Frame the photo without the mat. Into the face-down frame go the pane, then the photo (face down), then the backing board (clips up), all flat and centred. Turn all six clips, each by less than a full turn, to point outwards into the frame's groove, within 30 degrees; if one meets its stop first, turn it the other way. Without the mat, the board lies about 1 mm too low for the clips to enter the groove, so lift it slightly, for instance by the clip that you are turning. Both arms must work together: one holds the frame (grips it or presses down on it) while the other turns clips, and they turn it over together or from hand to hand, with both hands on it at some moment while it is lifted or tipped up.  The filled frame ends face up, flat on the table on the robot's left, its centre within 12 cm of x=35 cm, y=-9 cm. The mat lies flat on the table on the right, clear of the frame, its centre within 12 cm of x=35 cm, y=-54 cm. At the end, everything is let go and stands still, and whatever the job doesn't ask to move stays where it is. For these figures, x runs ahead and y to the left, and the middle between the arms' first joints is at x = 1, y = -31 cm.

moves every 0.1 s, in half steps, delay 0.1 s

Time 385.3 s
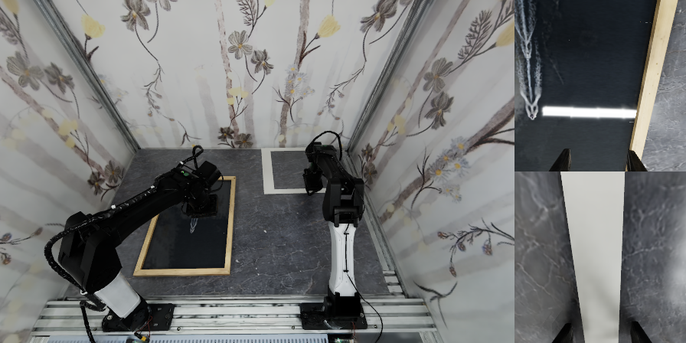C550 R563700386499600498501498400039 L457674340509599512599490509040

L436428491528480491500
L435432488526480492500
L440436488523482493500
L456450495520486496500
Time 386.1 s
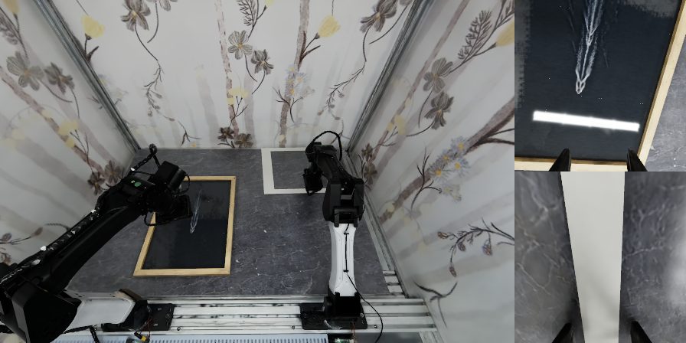C550 R563700386499600498501498400039 L442661332512597523596483521040

L477464503517494497500
L482470505517494497500
L487476509514496498500
L489476510514496498500
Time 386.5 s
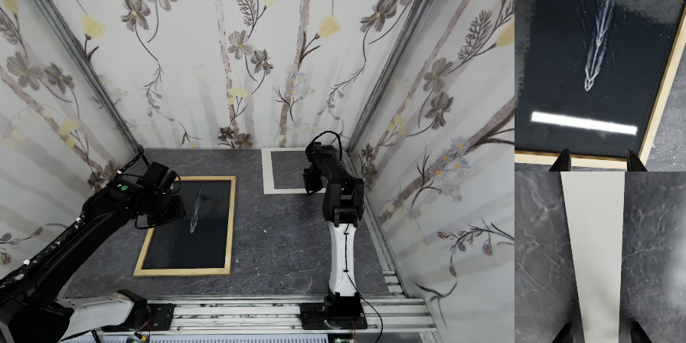C550 R563700386499600498501498400039 L437658330512596526595482524040

L489474510514496498500
L487472509515496496500
L488470508517496497500
L491474509515498496500
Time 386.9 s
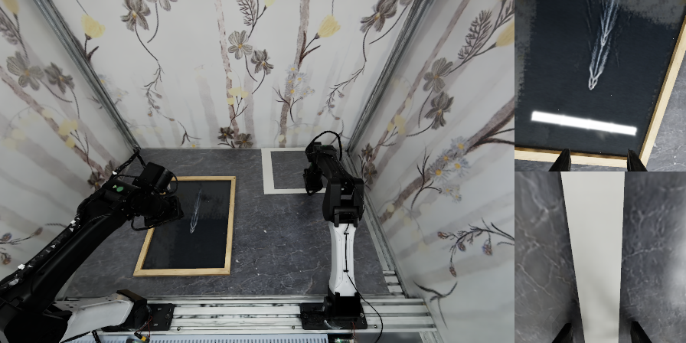C550 R563700386500600498501498400039 L435657329511596527595482525040

L495478511514498498500
L498482514514498498500
L500482515514498498500
L499482517514498498500
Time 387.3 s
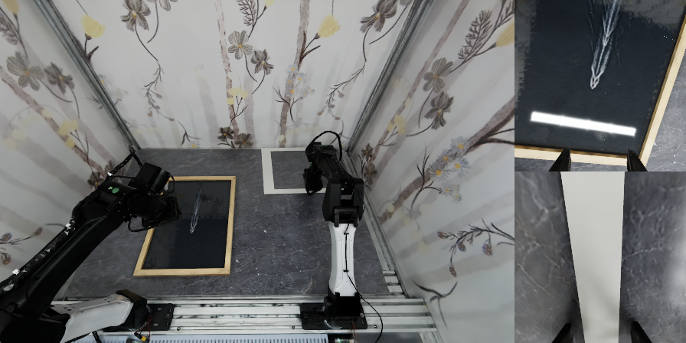C550 R563700386500600498501498400039 L435656328512596527595481525040

L499480517514498498500
L499482517514498498500
L499486517512498499500
L499492513507500499500
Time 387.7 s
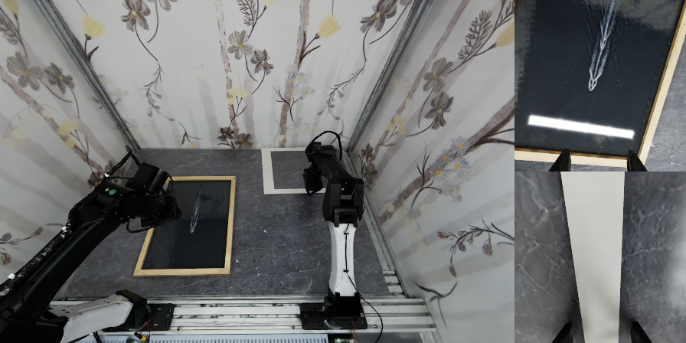C550 R563700386500600498501498400039 L435654329513594531595479525040

L499496508
L500498504
hold
hold
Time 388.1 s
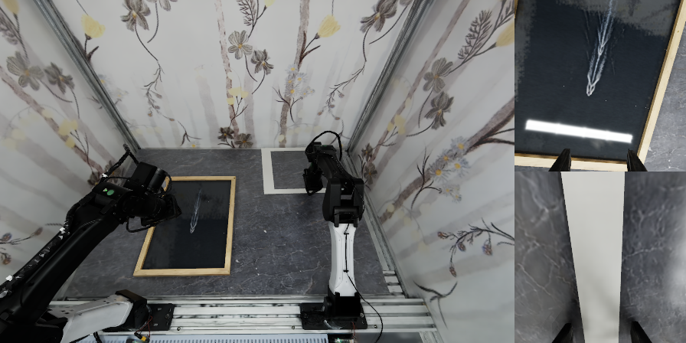C550 R563700386500600499501499400039 L435654330513593533594478525040

hold
R500498500500500500491
R500502500500500500491
R500506500500500500487
R500506500500500500492
R497506488500500500495
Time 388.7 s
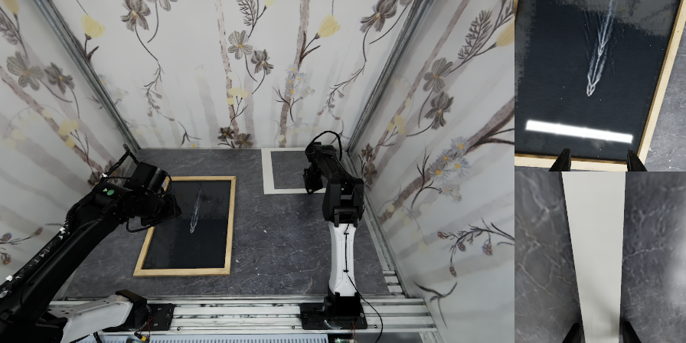C550 R563700386500600499501499400026 L434654330513593533595478524040

R494504475
R490504463
R488504457
R485508451
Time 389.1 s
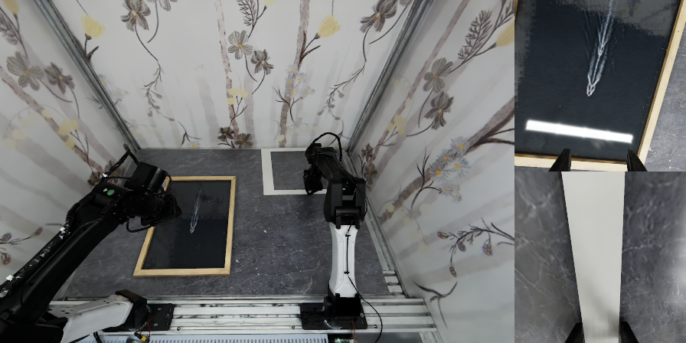C550 R563700384500600500501500400024 L434654330513594533595478524040

R483512446
R481514439
R480518436
R481516435
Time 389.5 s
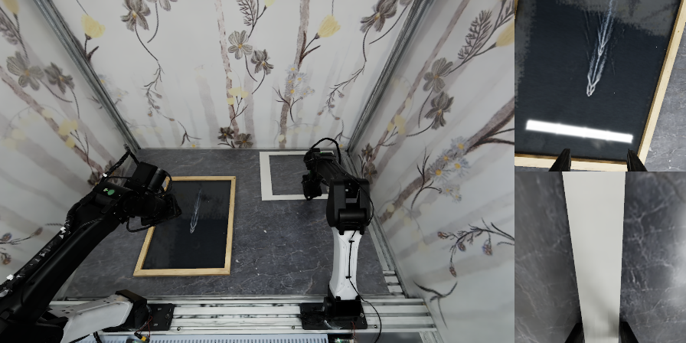C550 R560700376500600501501501400024 L435654330513594533595478524040

R481518435
R480522432493500501500
R481526430493500501500
R478530422493500501500
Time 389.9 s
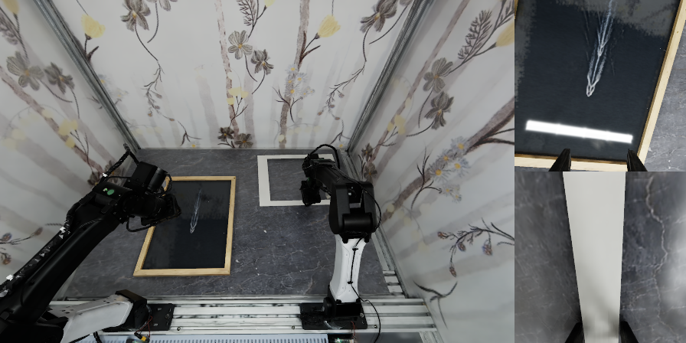C550 R558700370500600502501502400024 L435654330513593533595478524040

R477530406491502500500
R475524414488500501500
R480528423488502501500
R481526415486502502500
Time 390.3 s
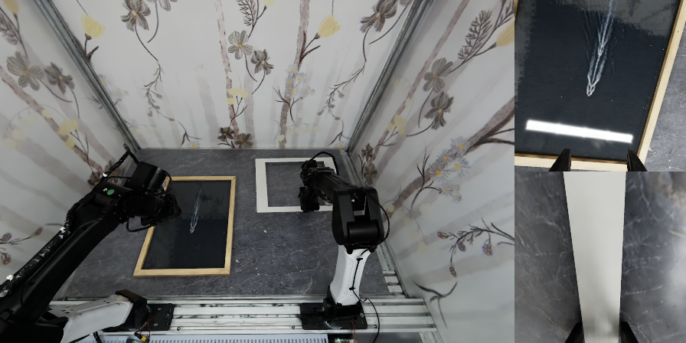C550 R555700361500600505501505400024 L435654330513594533595478524040

R480530412486500502500
R480532408484500502500
R478526407484500502500
R480524403482500501500
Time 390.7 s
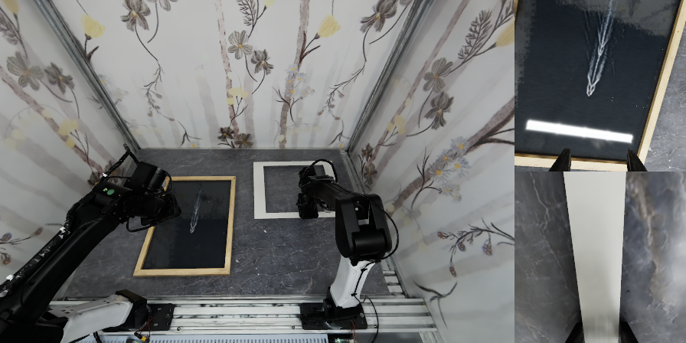C550 R553700354500600507501507400024 L435654330513594533595478524040

R481526401481502503500
R483524407481502503500
R486520415481502503500
R489518423482502501500
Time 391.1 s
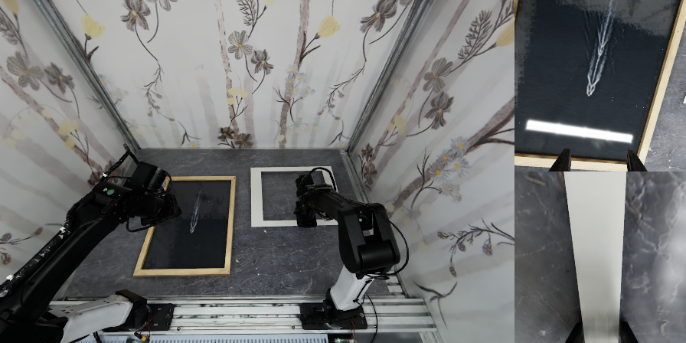C550 R549700345501600507501507400024 L435654330513594533595478524040

R491514437484502502500
R494518440484502502500
R496522446484500502500
R495520443484500502500
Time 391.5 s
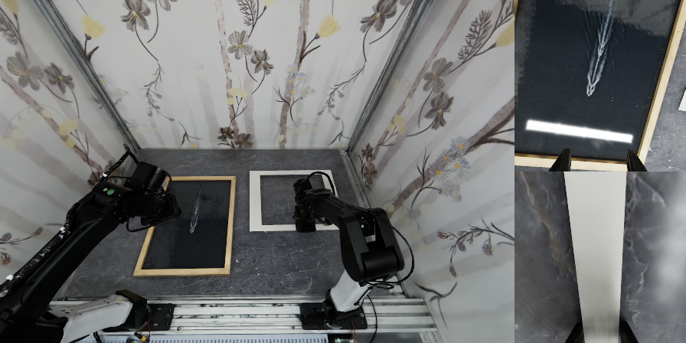C550 R548700340501600506501506400024 L435654330513594533595478524040

R495520443484500502500
R493518442484500502500
R493518442484500502500
R495514447484500502500
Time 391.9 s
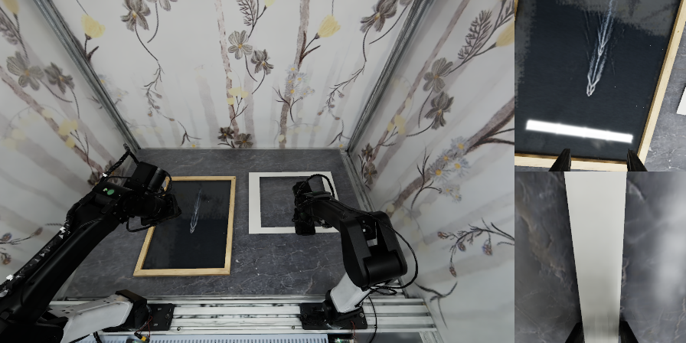C550 R547700337501600506501506400024 L435654330513594533595478524040

R499514453484500502500
R501518459486500502500
R502518461486500502500
R502516461486500502500
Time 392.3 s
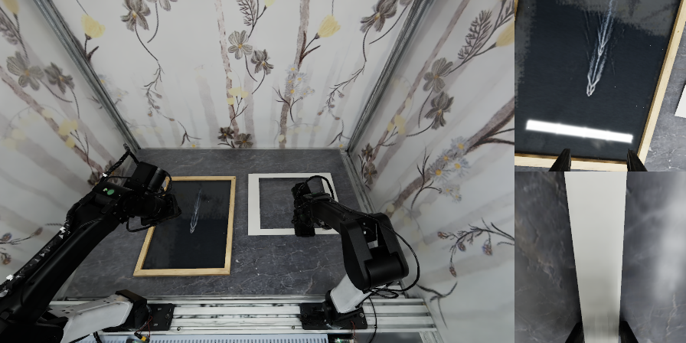C550 R546700336500600505501505400024 L435654330513594533595478524040

R500500500500500500500
hold
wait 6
R501500498500500500513
R500500500500500500513
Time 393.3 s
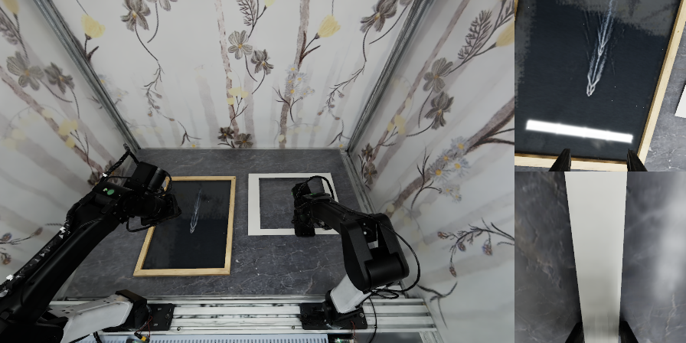C550 R546700336500600505501505400024 L435654330513594533595478524040

R501500498500500500510
R500502496
R499484502505500502500
R497466507512500503500
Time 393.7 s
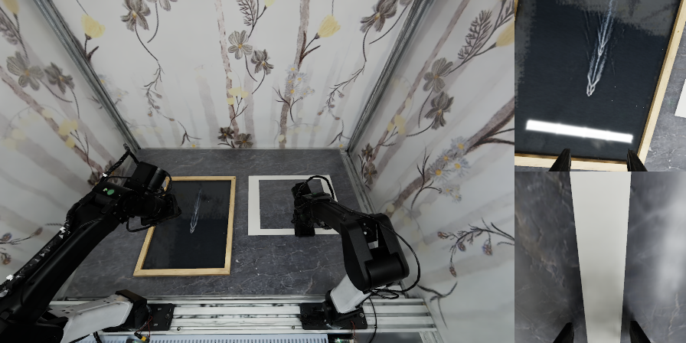C550 R546700336500600506500506400038 L435654330513594533595478524040

R497448512520500505500
R495440515524500506500
R504420500522500505500
R515406481519500502500
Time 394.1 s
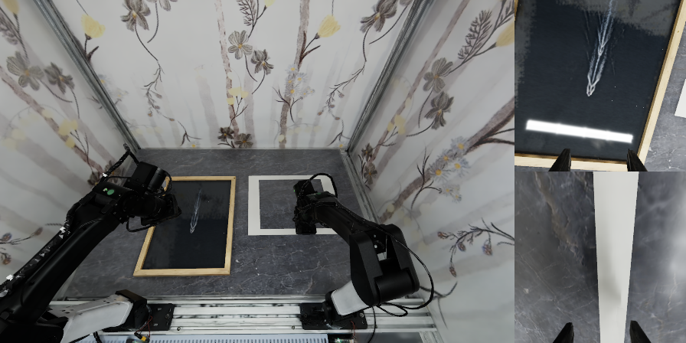C550 R546692338498599515500515401038 L435654330513594533595478524040

R524390467515500500500
R528382462515500500500
R533380465514500498500
R534380463514498498500
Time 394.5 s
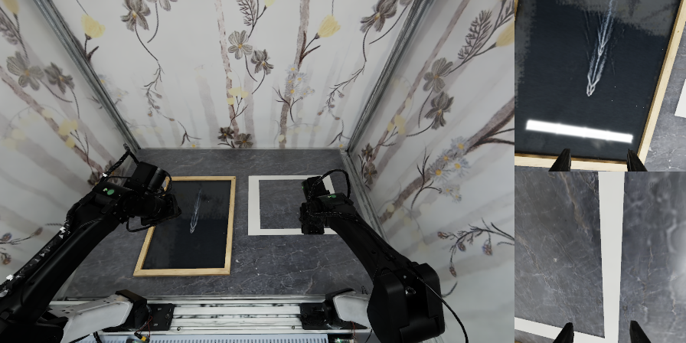C550 R548675333496597525499525403038 L435654330513594533595478524040

R532392464511496496500
R529402465509496495500
R523430473507496494500
R517450481504496495500
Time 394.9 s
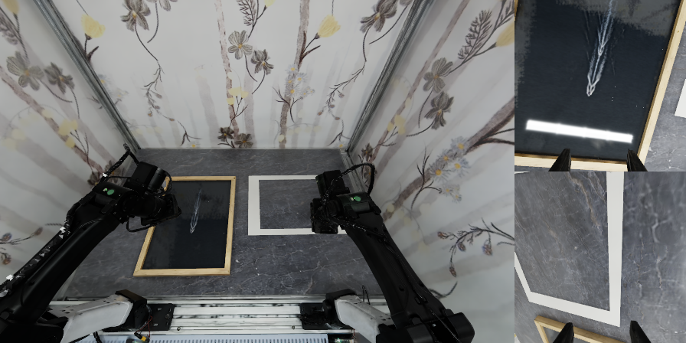C550 R552658328496595532498532405038 L435654330513594533595478524040

R513472491502496495500
R509482500503496497500
R506486505505496498500
R507486510505496498500
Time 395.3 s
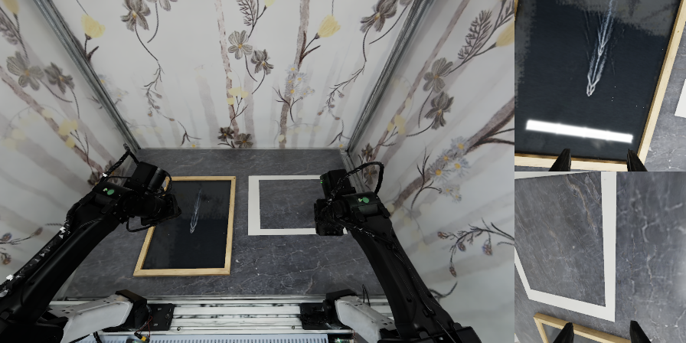C550 R553655325497595531499531405038 L435654330513594533595478524040

R504486511507496499500
R503486512507496499500
R501486512507498499500
R500488509507498499500
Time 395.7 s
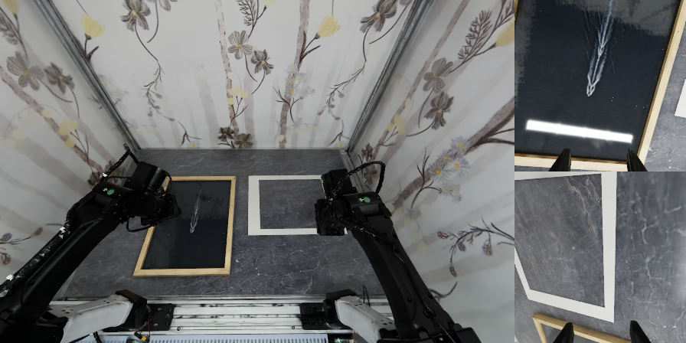C550 R553654325497595531500531405038 L435654330513594533595478524040

R501492507
R501496507
R501498507
R500500504
